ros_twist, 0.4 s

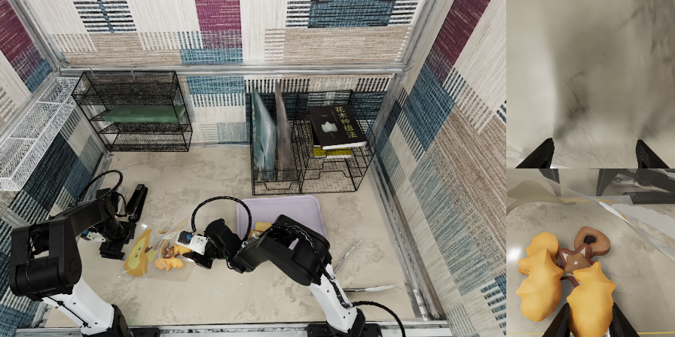R 256 153 33, 21 86 -47, 98 -19 9, 33. L 275 368 21, 0 3 -100, 99 -13 -1, 70. Camera -123 -68 909, 63 0 -77, -2 -100 -2

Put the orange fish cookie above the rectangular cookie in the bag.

right_twist: {linear: {x: 0.006, y: 0.021, z: 0.002}, angular: {x: 0.01, y: 0.00, z: -0.01}}
right_gripper: {position: 0.000}
left_twist: {linear: {x: 0.000, y: 0.000, z: 0.000}, angular: {x: 0.00, y: 0.00, z: 0.00}}
left_gripper: {position: 0.070}
